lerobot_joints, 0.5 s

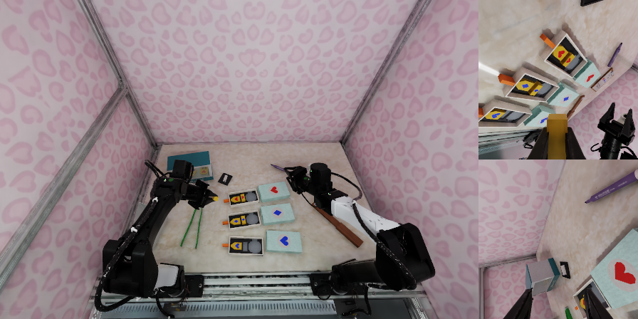R joints 16 80 45 7 -13 78, 397 -152 171, 76 46 -46, -35 -31 -88, 48. L joints -7 78 61 -50 35 -69, 288 170 166, 24 -61 -76, 74 -39 55, 16. Camera -112 66 893, 64 0 -77, -1 -100 0
{"right_j1.pos": 15.8, "right_j2.pos": 80.4, "right_j3.pos": 45.4, "right_j4.pos": 7.1, "right_j5.pos": -13.3, "right_j6.pos": 77.6, "right_grip.pos": 52, "left_j1.pos": -7.2, "left_j2.pos": 78.2, "left_j3.pos": 61.4, "left_j4.pos": -49.8, "left_j5.pos": 35.2, "left_j6.pos": -69.3, "left_grip.pos": 18}

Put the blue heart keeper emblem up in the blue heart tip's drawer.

{"right_j1.pos": 25.6, "right_j2.pos": 85.8, "right_j3.pos": 42.5, "right_j4.pos": 30.0, "right_j5.pos": -14.0, "right_j6.pos": 72.5, "right_grip.pos": 53, "left_j1.pos": -2.6, "left_j2.pos": 75.3, "left_j3.pos": 61.5, "left_j4.pos": -45.7, "left_j5.pos": 53.3, "left_j6.pos": -79.9, "left_grip.pos": 0}
